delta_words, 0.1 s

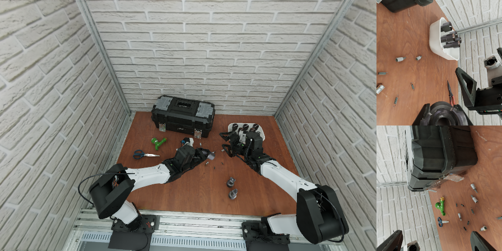R 184 679 464, -60 40 70, 28 92 -28, 80. L 88 705 403, 70 39 59, 49 -87 -1, 24. Camera 870, -1 77 64, 100 1 0

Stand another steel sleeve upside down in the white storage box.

R left 35 up 24 near 26 tipaway 1 cw 2 tipleft 18 open 1 L left 20 up 30 away 47 tipnear 11 ccw 14 tipright 21 close 24
